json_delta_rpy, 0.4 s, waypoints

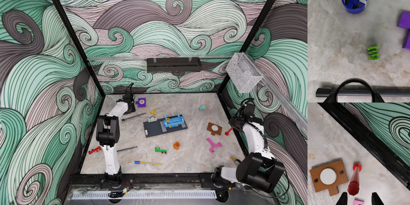R 286 -468 172, 36 -36 -86, -72 -70 -1, 30. L 487 283 79, 42 19 -89, 36 -93 -3, 48. Camera -114 61 905, 64 1 -77, -1 -100 -2

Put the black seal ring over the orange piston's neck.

{"right": {"rotation": {"roll": -0.1, "pitch": 0.0, "yaw": 0.0}, "grip": 0.32}, "left": {"position": {"x": -90.6, "y": -132.1, "z": 54.5}, "rotation": {"roll": -0.7, "pitch": -3.6, "yaw": -21.6}, "grip": 0.46}}
